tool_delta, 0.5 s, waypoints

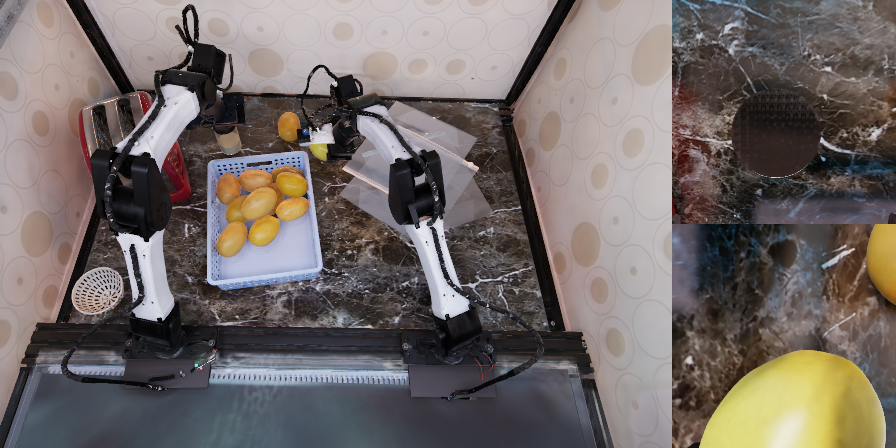R -6 894 705, -38 89 24, -14 -31 94, 65. L -272 773 694, -7 88 47, 99 1 14, 94. Camera 940, 1 89 46, 100 -2 0

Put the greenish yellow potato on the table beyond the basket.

R505504502498503499460 L500500500500500500501
